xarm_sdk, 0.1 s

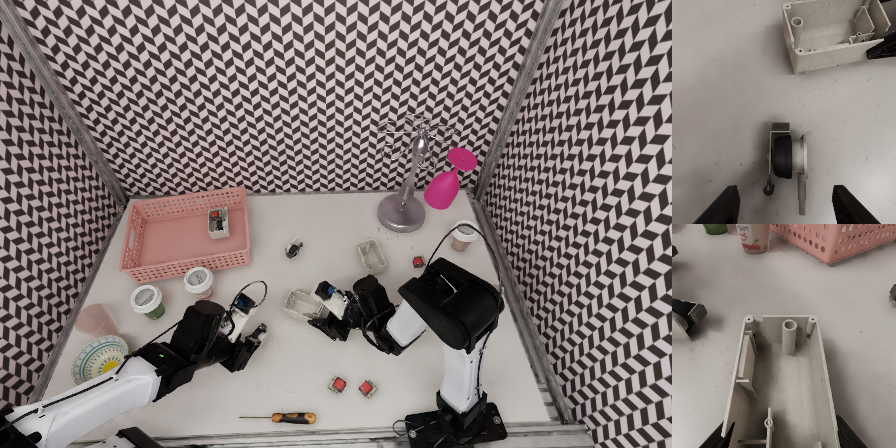R 288 -50 30, 44 77 -45, 87 -49 1, 56. L 232 116 66, 49 -44 -75, -67 -74 -1, 55. Camera -147 -36 874, 64 -9 -76, -14 -99 0
right.set_servo_cartesian([288.3, -49.7, 30.5, 179.0, -63.0, 61.2])
right.set_gripper_position(506)
left.set_servo_cartesian([231.8, 116.1, 66.2, -179.3, -41.5, -42.7])
left.set_gripper_position(495)

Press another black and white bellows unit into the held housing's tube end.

right.set_servo_cartesian([286.8, -51.5, 26.5, 180.4, -61.7, 59.9])
right.set_gripper_position(138)
left.set_servo_cartesian([230.4, 116.6, 67.4, -179.7, -42.3, -42.1])
left.set_gripper_position(487)
